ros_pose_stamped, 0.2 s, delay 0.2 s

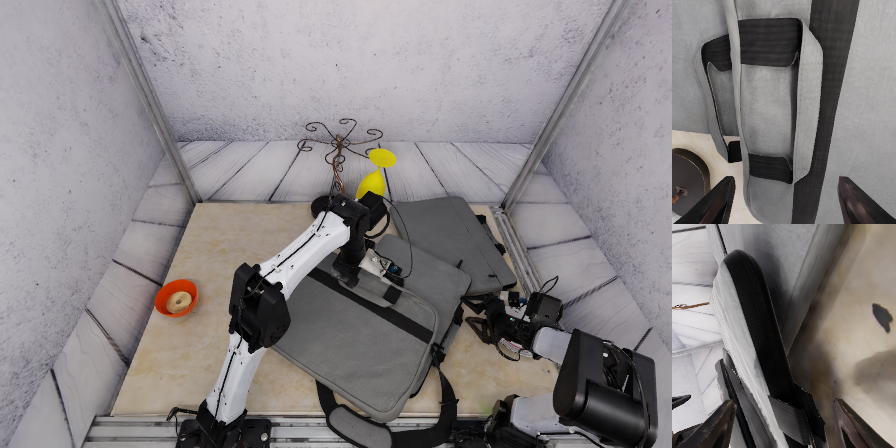R 289 -299 60, 65 55 -52, -41 -32 -85, 67. L 339 5 166, 7 -15 -99, -86 49 -14, 71. Camera -128 63 876, 66 0 -75, 0 -100 1
right_pose: {position: {x: 0.2889, y: -0.2994, z: 0.0604}, orientation: {x: -0.787, y: 0.377, z: -0.201, w: 0.446}}
right_gripper: {position: 0.0671}
left_pose: {position: {x: 0.3386, y: 0.0049, z: 0.1658}, orientation: {x: 0.500, y: -0.862, z: 0.083, w: 0.007}}
left_gripper: {position: 0.0706}

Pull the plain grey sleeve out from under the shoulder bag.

right_pose: {position: {x: 0.2885, y: -0.2992, z: 0.0601}, orientation: {x: -0.787, y: 0.376, z: -0.201, w: 0.446}}
right_gripper: {position: 0.0660}
left_pose: {position: {x: 0.3285, y: 0.0004, z: 0.1599}, orientation: {x: 0.470, y: -0.882, z: 0.040, w: 0.013}}
left_gripper: {position: 0.0702}
